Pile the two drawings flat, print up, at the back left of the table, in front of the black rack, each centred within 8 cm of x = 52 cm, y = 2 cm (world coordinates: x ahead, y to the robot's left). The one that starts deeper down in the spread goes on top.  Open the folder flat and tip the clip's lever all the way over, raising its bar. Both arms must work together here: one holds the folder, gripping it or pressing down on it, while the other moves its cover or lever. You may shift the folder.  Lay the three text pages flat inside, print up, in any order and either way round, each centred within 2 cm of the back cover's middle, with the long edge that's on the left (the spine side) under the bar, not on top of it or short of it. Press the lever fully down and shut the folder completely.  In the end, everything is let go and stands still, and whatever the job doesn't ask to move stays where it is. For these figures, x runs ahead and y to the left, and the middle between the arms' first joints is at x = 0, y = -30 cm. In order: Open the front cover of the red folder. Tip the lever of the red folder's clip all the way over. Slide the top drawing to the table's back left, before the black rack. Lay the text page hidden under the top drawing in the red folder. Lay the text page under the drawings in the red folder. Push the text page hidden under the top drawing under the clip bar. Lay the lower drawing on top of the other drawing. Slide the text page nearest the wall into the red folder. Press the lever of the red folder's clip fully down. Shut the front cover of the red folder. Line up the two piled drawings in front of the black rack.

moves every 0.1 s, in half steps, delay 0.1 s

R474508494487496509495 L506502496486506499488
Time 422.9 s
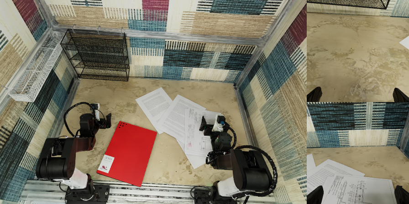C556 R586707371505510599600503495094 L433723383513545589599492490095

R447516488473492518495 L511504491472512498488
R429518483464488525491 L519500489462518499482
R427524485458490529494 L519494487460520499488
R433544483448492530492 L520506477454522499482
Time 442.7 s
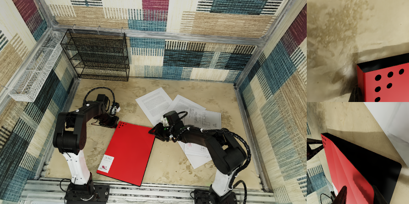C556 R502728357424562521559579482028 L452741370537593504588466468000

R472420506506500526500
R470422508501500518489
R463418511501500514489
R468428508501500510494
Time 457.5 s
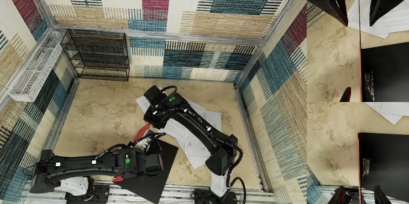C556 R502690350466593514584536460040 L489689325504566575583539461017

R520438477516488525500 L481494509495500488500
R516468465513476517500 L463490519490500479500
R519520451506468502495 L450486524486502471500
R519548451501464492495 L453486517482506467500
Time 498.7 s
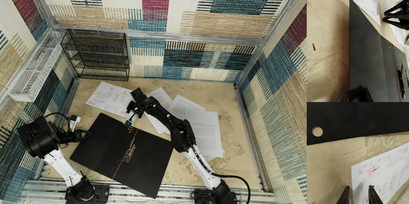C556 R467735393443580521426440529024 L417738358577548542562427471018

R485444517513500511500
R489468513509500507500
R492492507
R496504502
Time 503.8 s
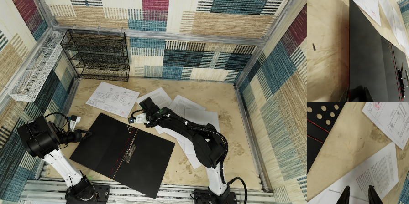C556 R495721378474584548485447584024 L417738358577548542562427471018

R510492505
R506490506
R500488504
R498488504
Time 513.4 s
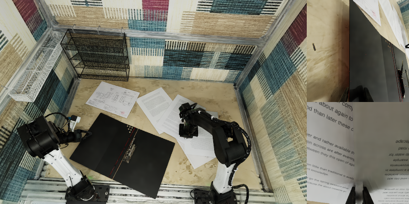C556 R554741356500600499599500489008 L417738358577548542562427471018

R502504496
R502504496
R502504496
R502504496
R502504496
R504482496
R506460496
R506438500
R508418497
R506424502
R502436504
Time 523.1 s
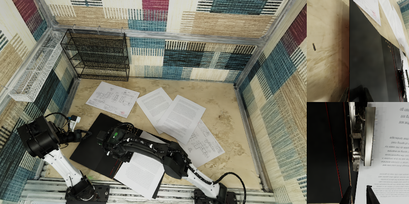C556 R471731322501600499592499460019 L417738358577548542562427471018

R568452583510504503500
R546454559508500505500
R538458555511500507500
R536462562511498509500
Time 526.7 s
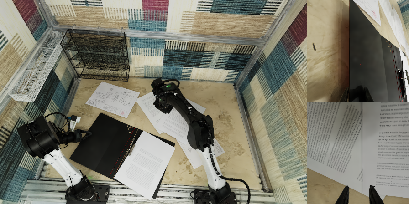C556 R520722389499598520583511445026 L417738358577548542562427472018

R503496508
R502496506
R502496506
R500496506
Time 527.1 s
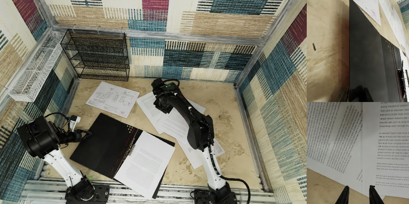C556 R521722390499598520583511446026 L417738358577548542562427472018

R498496504
R496498502
hold
hold
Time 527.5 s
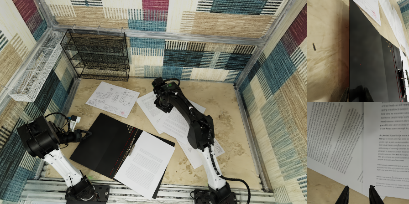C556 R521721390499598520583512446026 L417738358577548542562427472018

hold
R500526498496498496500
R500548496489498493500
R500568496485498491500
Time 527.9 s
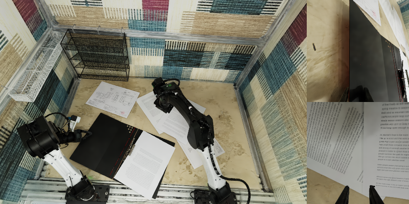C556 R521723390499598519584512446026 L417738358577548542562427472018

R500574494483498491500
R501550492487498493500
R501536492490498495500
R502524494492498495500
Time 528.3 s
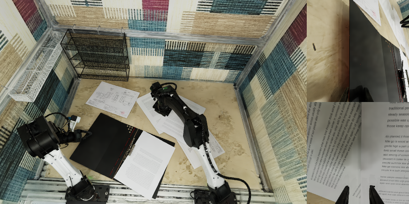C556 R520735390503599511584503446026 L417738358577548542562427472018

R502524496494500494500
R503528492492500495500
R505522490492500495500
R503516492494500496500
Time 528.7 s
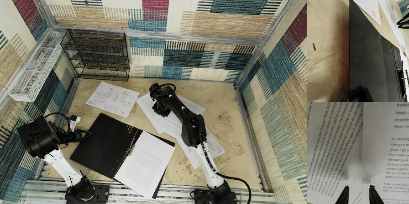C556 R520739390504600509585501447026 L417738358577548542562427472018

R503514492
R503512492
R503518492
R502516494
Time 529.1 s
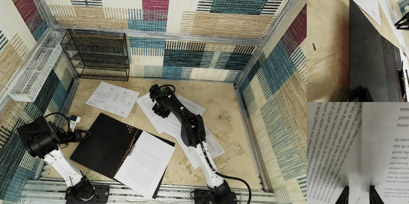C556 R520741390505600508585500447026 L417738358577548542562427472018

R502516496
R502514496
R504512494
R503512492498500498474
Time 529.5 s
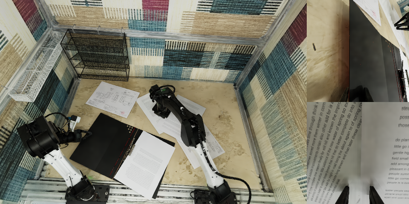C556 R520741390505600508585500447026 L417738358577548542562427472018

R503512492498500498474
R498514496500500500490
R500512494498500500493
R500512494498500500493
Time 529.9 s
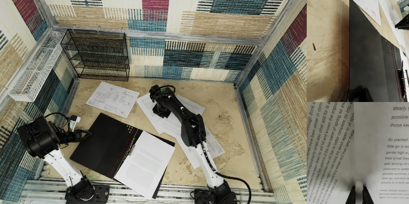C556 R521741390506600508585499447008 L417738358577548542562427472018

R500512494498500500493
R500512494
R500512494
R498512494
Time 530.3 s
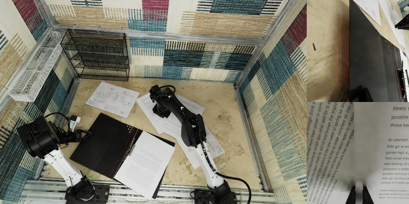C556 R521741390506600508585499447008 L417738358577548542562427472018

R498512494
R500512494
R500512494
R500512494
R500512494
R500512494
R500512494
R500512494
R498512494
R500512494
R502500502502500502493
R507490510504500504493
R513474513506498504493
R517458515508498503493
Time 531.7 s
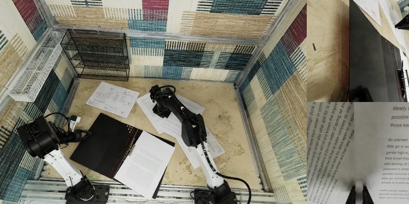C556 R521741390505600508585500447008 L417738358577548542562427472018

R521436511508496503493
R523416508508496501493
R516420505508496501493
R508424501508498501493
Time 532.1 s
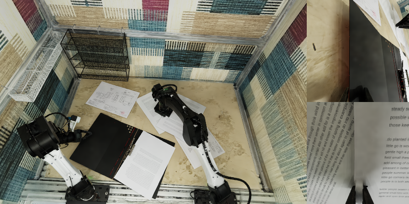C556 R523739392504600509585501448008 L417738358577548542562427472018

R504436498506498502493
R504444500506498502493
R502446502508500501493
R502450500506500502493
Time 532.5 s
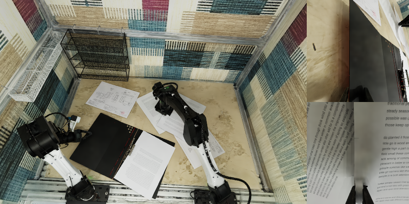C556 R524736391504600509586501449008 L417738358577548542562427472018

R502454502506500502493
R500464504506500502493
R500482502
hold
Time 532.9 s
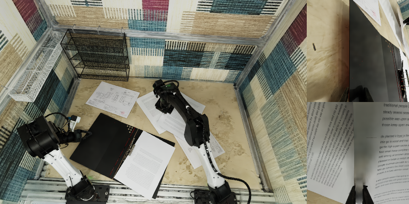C556 R524730392503599512586504449008 L417738358577548542562427472018

R502508500
R502512500
R502512498
R502510498
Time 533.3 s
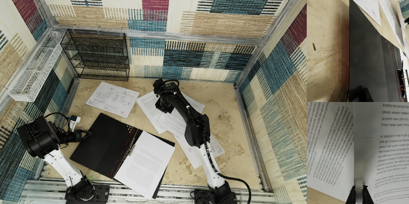C556 R524729392503599512586504449008 L417738358577548542562427472018

R502510498
R500508500
R498506502
R498504502
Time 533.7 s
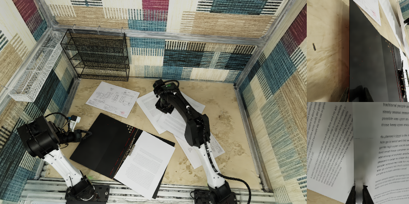C556 R524730391503599512586503449008 L417738358577548542562427472018

R498504502
R517482485498494498493
R538460465494488498493
R546444443494484496493
R542424439498484500493
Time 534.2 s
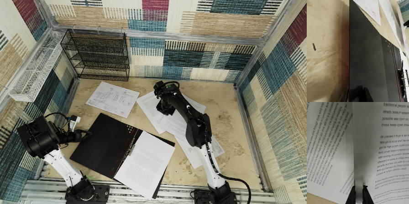C556 R528730386506600506588497453008 L417738358577548542562427472018

R525432456502488504493
R502458450502490504493
R487486435500494502493
R483502423
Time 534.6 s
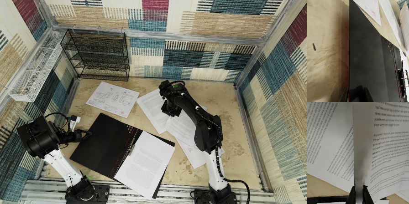C556 R533721377506600507590498457008 L417738358577548542562427472018

R470496420
R467488426506502506493
R471488432506504506493
R473490432506506506493
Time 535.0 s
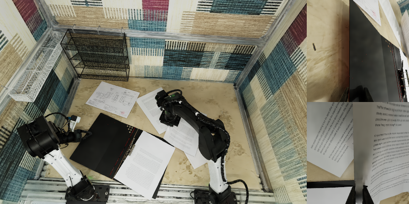C556 R529722362506600505592496461008 L417738358577548542562427472018

R471494428506506506493
R475498428504506504493
R473496426504506504493
R475496426504508504493
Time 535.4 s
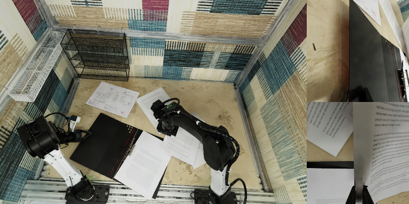C556 R525722351506600507593497462008 L417738358577548542562427472018

R477498427502508502493
R477498423502508502493
R477500423502508502493
R481502423500508502493
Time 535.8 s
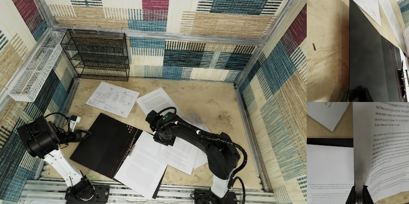C556 R520722336505600508593498463008 L417738358577548542562427472018

R480500421500508502493
R480500421500510502493
R482502421500510502493
R475504424500510500493
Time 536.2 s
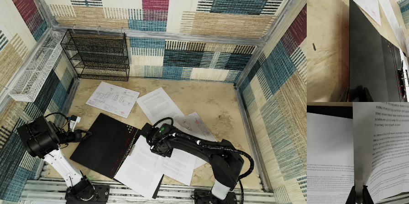C556 R516722323504600508593499464008 L417738358577548542562427472018

R467508426500510500493
R465510432500510500493
R452520449500510498493
R441528466500510496493
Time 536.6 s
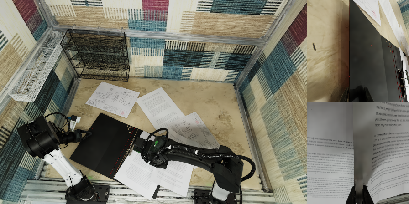C556 R511722313503600509594501465008 L417738358577548542562427472018

R434534479500510496493
R425536493500508496493
R422534499500508498493
R422534505500508498493
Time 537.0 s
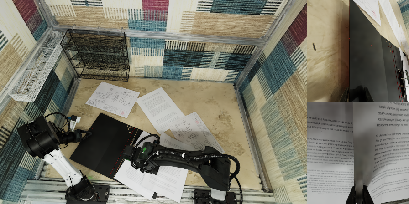C556 R498727309503600509593501463008 L417738358577548542562427472018

R428536507500506496493
R438534506500504496493
R448530506498504494493
R464526503497504492493
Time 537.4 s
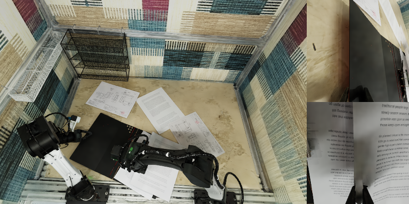C556 R485731311501600510593503463008 L417738358577548542562427472018

R474524502497504492493
R486524501497504490493
R490524501497504490493
R492522501497502490493
